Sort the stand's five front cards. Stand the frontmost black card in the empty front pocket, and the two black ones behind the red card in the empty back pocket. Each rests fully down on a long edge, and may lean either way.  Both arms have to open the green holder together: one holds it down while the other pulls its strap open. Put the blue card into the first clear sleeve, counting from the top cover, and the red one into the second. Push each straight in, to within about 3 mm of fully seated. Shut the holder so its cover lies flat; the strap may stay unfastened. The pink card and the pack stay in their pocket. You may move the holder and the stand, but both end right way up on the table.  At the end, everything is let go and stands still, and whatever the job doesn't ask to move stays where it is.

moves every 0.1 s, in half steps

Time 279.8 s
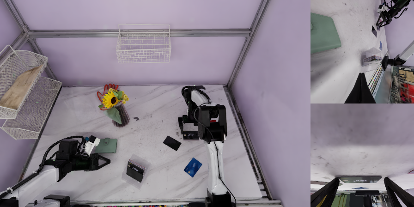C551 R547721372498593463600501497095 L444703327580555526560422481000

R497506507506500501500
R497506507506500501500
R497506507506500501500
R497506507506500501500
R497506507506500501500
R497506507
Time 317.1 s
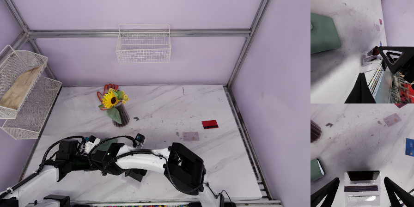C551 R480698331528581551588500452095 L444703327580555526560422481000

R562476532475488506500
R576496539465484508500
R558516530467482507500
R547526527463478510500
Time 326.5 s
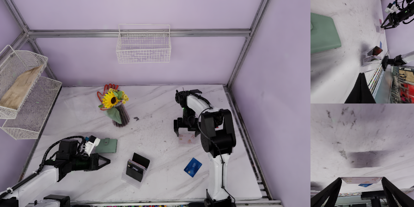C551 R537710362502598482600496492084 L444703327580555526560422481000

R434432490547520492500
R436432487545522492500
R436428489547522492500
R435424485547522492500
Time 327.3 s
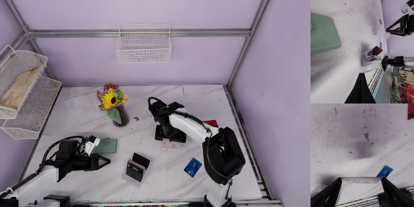C551 R516697350512598514598491480084 L444703327580555526560422481000

R442434480546524496500
R442442476546524496500
R441448474544524497500
R447452475542522497500
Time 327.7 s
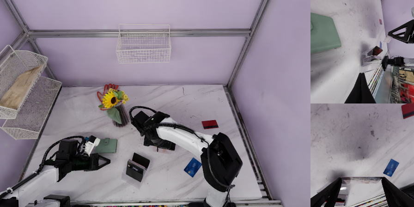C551 R505694343518594528596490474084 L444703327580555526560422481000

R445456473541522499500
R442458476543524499500
R440460480540522497500
R434462479541520499500
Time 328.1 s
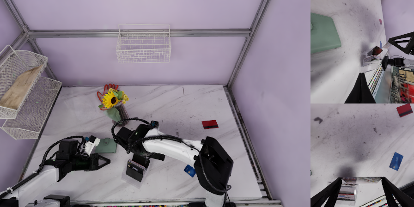C551 R495693336523589539594490468084 L444703327580555526560422481000

R436460477541522499500
R442458478539520500500
R444460477539518500500
R455462481536518498500
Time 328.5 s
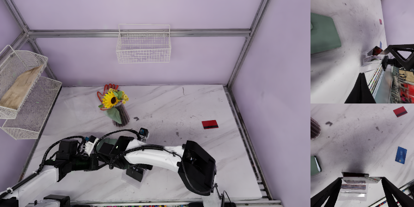C551 R484693331528583549592492461084 L444703327580555526560422481000

R464462483534516499500
R469462488533514499500
R485460495527510500500
R489466498523508501500
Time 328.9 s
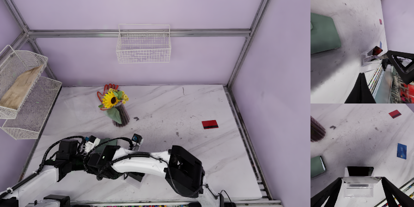C551 R480693328532577555589494456084 L444703327580555526560422481000

R491470498519504502500
R487476497517502502500
R482478494517500502500
R483476496515500503500
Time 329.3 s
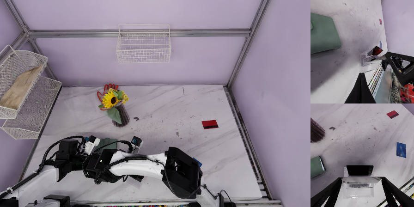C551 R479694326534575556589495454084 L444703327580555526560422481000

R485478497515500503500
R487478497515500503500
R490476500515500503500
R490476500513500501500
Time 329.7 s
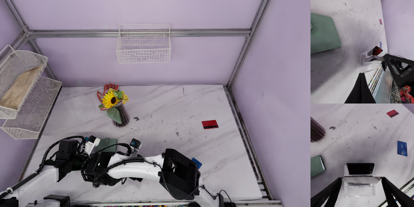C551 R478695325534575557588496453084 L444703327580555526560422481000

R493472504513500501500
R493472504513498501500
R491468504511498502500
R491468504511498502500
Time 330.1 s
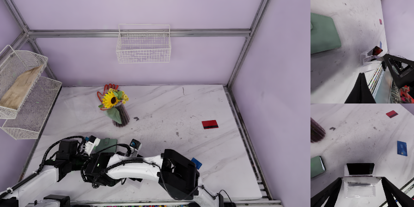C551 R478694325534574558588497452084 L444703327580555526560422481000

R493472504509498502500
R499484504506498501500
R502492502
R502494502
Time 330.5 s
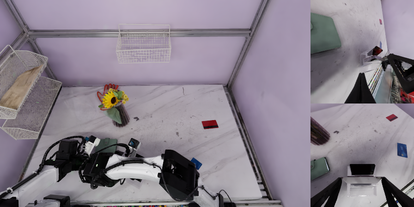C551 R477692326534572561588498453084 L444703327580555526560422481000

hold
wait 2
R499510496502500502500
R499524494
R496534493
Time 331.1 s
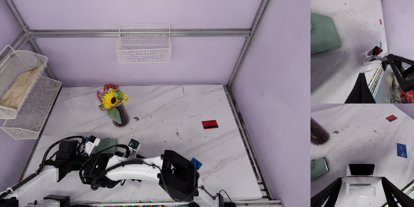C551 R477693325534571562588498453084 L444703327580555526560422481000

R492540493
R490544494
R490546492
R490542494
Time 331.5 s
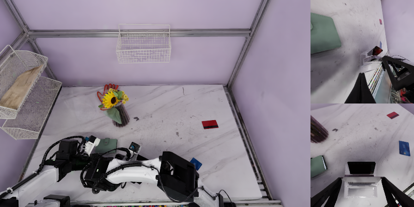C551 R477697324533571562589500454084 L444703327580555526560422481000

R490540494
R493540495
R495540495
R494540493
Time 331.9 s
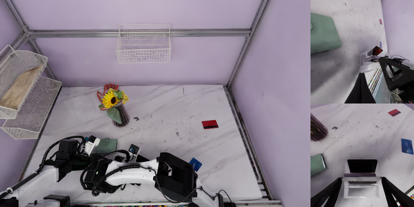C551 R476699323533571563589500453084 L444703327580555526560422481000

R494540491
R496538493
R497536495
R497534495
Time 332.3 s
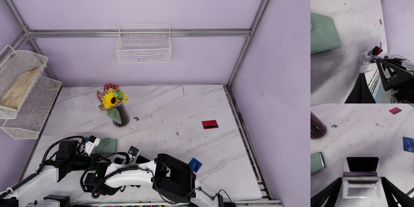C551 R475702323532571563589501454084 L444703327580555526560422481000

R497530497
R499526496
R501524496
R502524498
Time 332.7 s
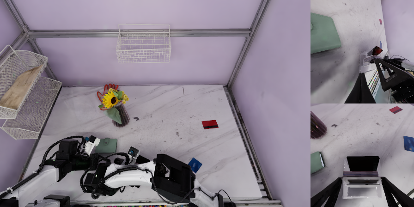C551 R475702322532571563589501453084 L444703327580555526560422481000

R502524498
R500520498
R500514498
R500506498
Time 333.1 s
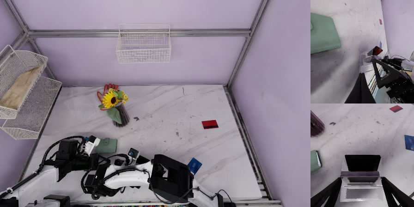C551 R475705322533570563588500453084 L444703327580555526560422481000

hold
hold
hold
R502500498500502500514
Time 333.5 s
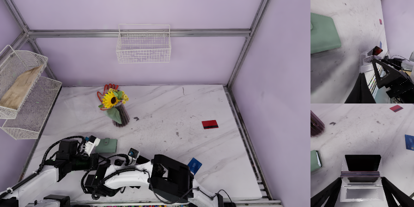C551 R475705322533570563588500453086 L444703327580555526560422481000

hold
hold
R502500498500500498492
R502500500500500498492
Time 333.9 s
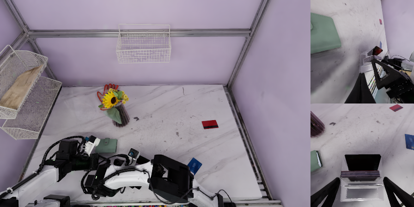C551 R475705322533570563588501453090 L444703327580555526560422481000

R502500500500500498495
hold
hold
hold
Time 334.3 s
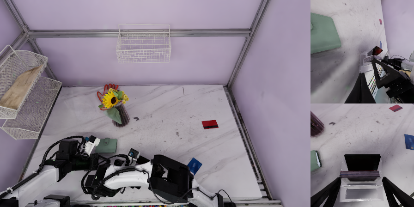C551 R475705322534570563588500453088 L444703327580555526560422481000

R500498500500500500508
R498500500500500500508
R498500500500500500505
hold
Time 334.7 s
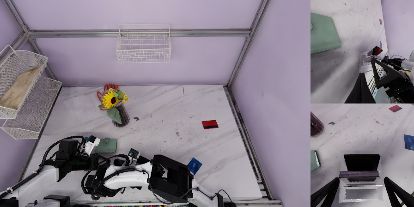C551 R476705322534570563588499453095 L444703327580555526560422481000

hold
R498496500
R495472497
R495448495
R504436501498494500500
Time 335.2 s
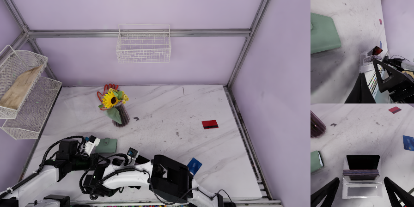C551 R474702322534570563588500453095 L444703327580555526560422481000

R521436510498488498500
R545446529496474499492 L494498510507512505514
R561450546494460499492 L488494519517524511510
R565458564495452503489 L483490526524534515517
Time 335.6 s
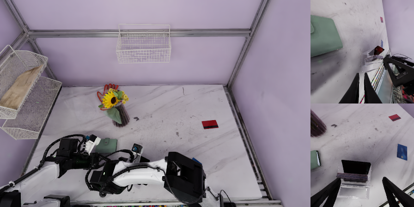C551 R483697323529572563593494464086 L443703329579557523562425476013

R551466577495448507493 L483484526530540516508
R541474577495444507490 L483486518532544516515
R535478574495440507494 L484492512530544516510
R509480553500452508500 L490494502521534510505
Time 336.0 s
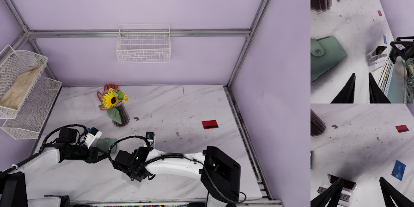C551 R496694334517576563598491485076 L441701335577561518561436454029

R507478552500450508493 L490494502521534510510
R514478554500448508493 L487494507521536512510
R512482545500458508500 L488496509516528509506
R520474553500456510494 L486496511519530512511
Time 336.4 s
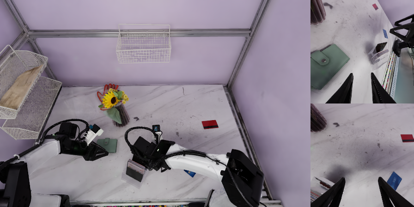C551 R502694340506579561599490503068 L439700338577563513556444438041

R516474556500448510494 L483498508520532516510
R513480542502458510500 L485498505513526514505
R521478549504454509494 L482500510516528515510
R517480552504446509494 L478504511518532517510
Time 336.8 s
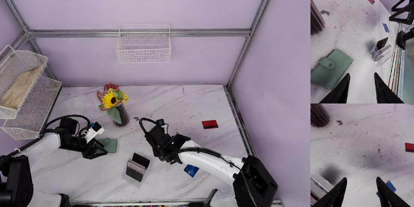C551 R509694345495583556597491521060 L438699340574566509550455426056

R534490562502442510493 L475512518520536518513
R539490567502438510500 L472516522525540519509
R530492563504430511494 L472522520525540521513
R528494562506426511500 L472524520525542521508
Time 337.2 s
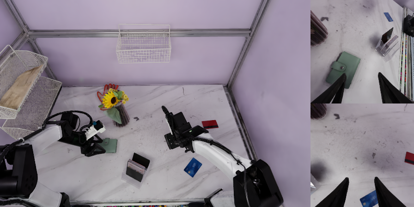C551 R521696354484587547591495541052 L434701346569572506538470413073

R528496563506426511494 L470524523525542521512
R527496568506426511500 L468524523525542521508
R526484572511426512494 L468524523525542521513
R525480566513430512500 L471524518523540520509
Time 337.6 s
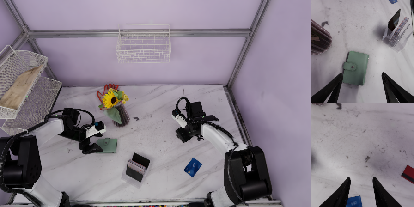C551 R530700363470589534577501563045 L431704351563578505522488403089

R514482548514442509500 L478520511516532515500
R510484537512450508500 L480520504509524512500
R509484531512456508500 L484520499504518509500
R513484534512464508500 L485520499502514508500
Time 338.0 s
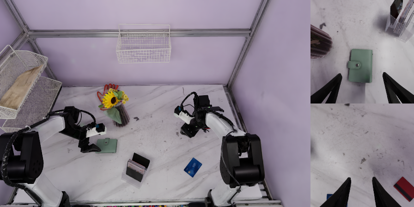C551 R534701368462589526563503578044 L429706354559581504510497401091

R515486532512470508500 L487518499501510506500
R510486527510474508500 L490516500501508504500
R505484523512478508500 L492512500499506504500
R505482523512482508494 L493514497497504503505
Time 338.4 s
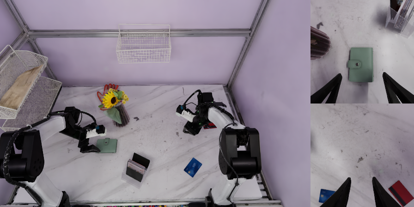C551 R537701370460589521554505584043 L428708354557582503506499400092

R505484523512484508494 L493516497496502501505
R508484527512484508500 L493516497
R510486527510484508500 L495518495
R507486523510488508500 L494516493494500501500
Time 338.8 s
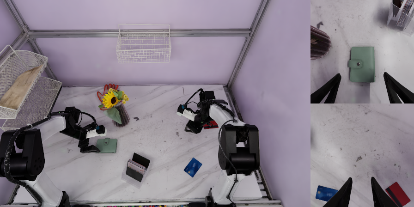C551 R538702371458589519550505587039 L428709355557582504505501400095

R502484520512492508500 L496514491492500500500
R497484515512494508500 L495514487492500500500
R496482517512494508500 L497512486490500500500
R496482517512496508500 L497510486492498500500
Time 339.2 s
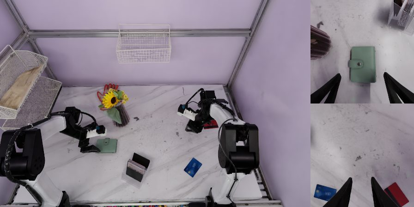C551 R539702371458589518548505588039 L428709355557582504505501400095

R496482517512496508500 L497510486492498500500
R498484517512498508500 L497510488492498500500
R499486515509498504500 L497510488492500500500
R499488513509500502500 L498508490494500501500
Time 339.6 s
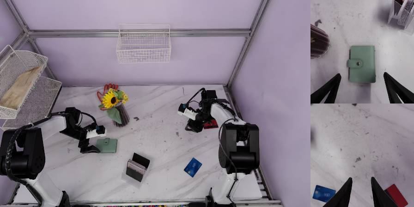C551 R538701372455587520547504588038 L427710354557582502506499400095

R500492508 L500502492
R499494504 L501498496
R500496502 L501498496
R500496498
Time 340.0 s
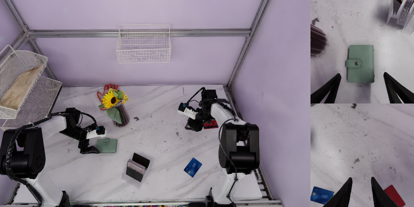C551 R538700374454586521547503588038 L427711354557582501506498400095

R502496498
R501496496
R501498496 L500496502
R501498496
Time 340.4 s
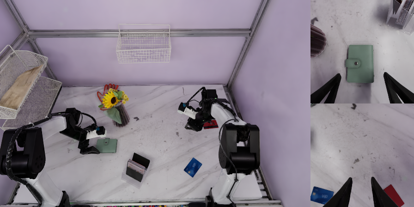C551 R538699374454586522547502588038 L427711353557582501506497400095

R501502496
R501504496
R501506496
R501506496
R501506496 L501510504
R501506496 L501522504502504500500
R499504496 L501530506
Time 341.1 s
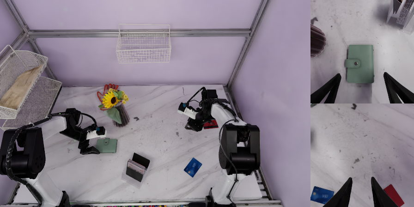C551 R538699373454586522547502588038 L427711354557582501506498400095

R500502498 L501530506
L501534506
L501534504
L501534504498504498500
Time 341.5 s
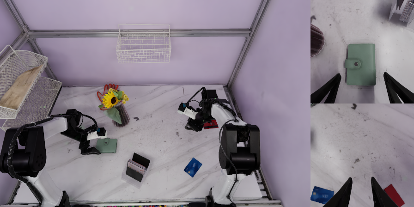C551 R538699373454586522547502588038 L427714354557582502505499400095

L501534504
L501532504
L503530503
L503524503
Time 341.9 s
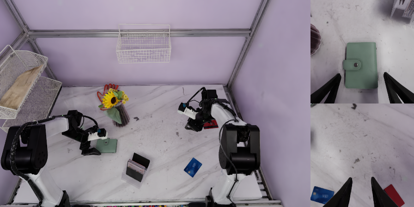C551 R538699373454586522547502588038 L427716354557582501504498400095

L502520502
L500518500
L502518500
L502518500
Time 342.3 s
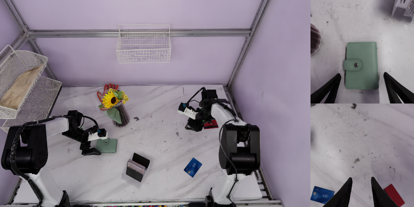C551 R538700373455586522547502588038 L427717355557582501504499400095

L502516500
L502514498
L502506500
hold
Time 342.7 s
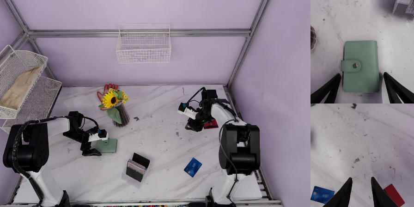C551 R538700373455586522547502588038 L427719354557582500503498400095

hold
L500500500500500500495
L500500500500500500495
L500500500500500500494
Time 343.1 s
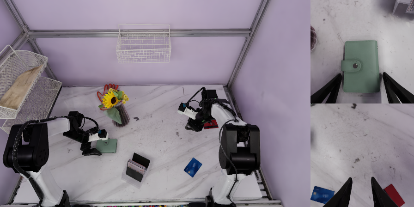C551 R538700373455586522547502588038 L427719354557582500503498400090

L500500500500500500494
L502500500500500500494
L500500500500500500494
L500500500500500500494
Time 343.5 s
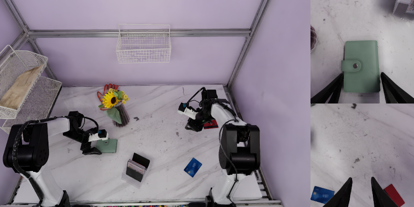C551 R538700373455586522547502588038 L427719355557582500503498400081

L500500500500500500494
L500500500500500500494
L500500500500500500494
L500500500500500500494
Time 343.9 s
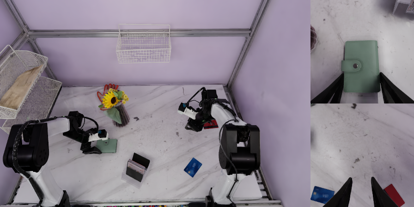C551 R538700373455586522547502588038 L427719355557582500503498400076

L500500500500500500495
L500500500500500500495
L500500500500500500507
hold
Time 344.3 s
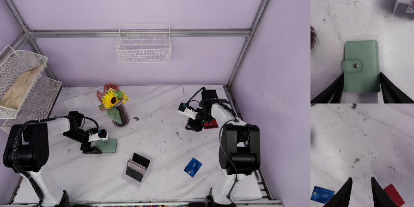C551 R538700373455586522547502588038 L427719355557582500503498400076

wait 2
R515502501 L501472485
R529504500 L502446473
R539506500498498498500 L502426463
R545506499 L506412454502494500500
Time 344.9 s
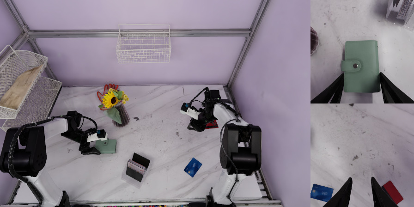C551 R542700373456587522548502588038 L427713352557582500503498400076

R543508499 L512414444502488500500
R537508502 L515426437498484498500
R538510504500496500500 L521432434494480499500
R538510506 L521434436494478499500
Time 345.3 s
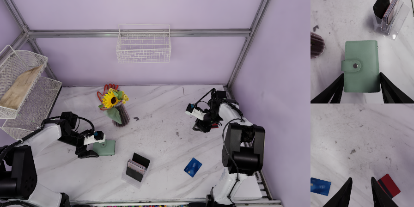C551 R549700372457587522549502587038 L430702343557582505509500400076

R538508506500494500500 L521438436494476499500
R538508506 L521438434496474499500
R536508506498494500500 L520438432496472501500
R533510503 L519444437494472501500
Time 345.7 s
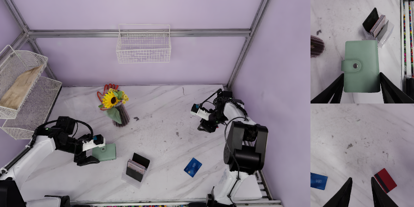C551 R555701372458588522548501588038 L434692332557581510517500402076

R528510504 L536450447494468501500
R523510501 L550460456492464502500
R515508503 L541474473492466502500
R509506504 L547482498496462501500
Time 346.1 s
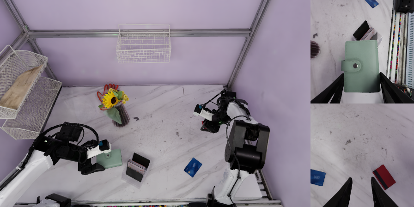C551 R558701372458588521548501588038 L442687323556582512525497403076

R504506507 L556490521500456502500
R502506508 L569492528504458501500
R502506508 L576486537508454498500
R501504504 L578484547510450498500
